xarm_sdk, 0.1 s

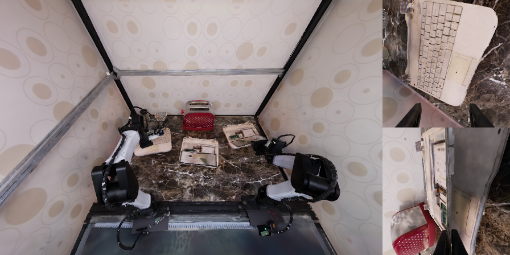R 353 -382 76, 84 12 -53, -52 -10 -85, 4. L 365 347 156, 39 4 -92, -87 -31 -38, 60. Camera -74 93 799, 64 -4 -77, -6 -100 0
right.set_servo_cartesian([352.8, -381.5, 75.6, -122.1, -1.5, -81.1])
right.set_gripper_position(32)
left.set_servo_cartesian([364.7, 346.6, 156.5, -157.5, -4.7, -72.6])
left.set_gripper_position(532)

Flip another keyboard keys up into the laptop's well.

right.set_servo_cartesian([346.0, -378.4, 84.9, -124.0, -1.1, -80.5])
right.set_gripper_position(0)
left.set_servo_cartesian([364.5, 346.7, 156.7, -157.4, -4.7, -72.6])
left.set_gripper_position(536)
